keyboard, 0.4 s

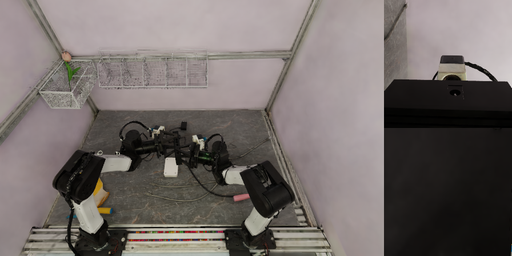R -61 684 421, -98 1 22, 1 100 -2, 66. L -83 686 479, 98 2 21, 1 -100 3, 91. Camera 878, -1 77 64, 100 1 0

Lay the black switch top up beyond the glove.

R> x41 L> f1 x39
